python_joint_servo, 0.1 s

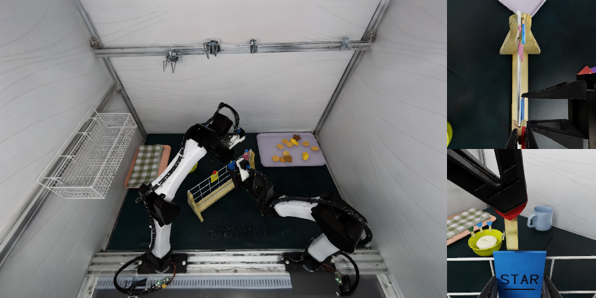R joints 44 92 38 49 6 2, 345 1 195, 79 61 -8, 61 -79 -2, 36. L joints -37 114 131 -79 7 14, 352 16 275, 29 -38 -88, -79 -61 0, 6. Camera -121 33 895, 64 1 -77, -1 -100 -2
right.servo_j([0.764, 1.603, 0.659, 0.858, 0.110, 0.030])
right.gripper.move(0.036)
left.servo_j([-0.654, 1.981, 2.281, -1.380, 0.130, 0.239])
left.gripper.move(0.006)

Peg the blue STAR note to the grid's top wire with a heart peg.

right.servo_j([0.767, 1.619, 0.664, 0.861, 0.113, 0.028])
right.gripper.move(0.024)
left.servo_j([-0.655, 1.964, 2.229, -1.346, 0.126, 0.235])
left.gripper.move(0.000)
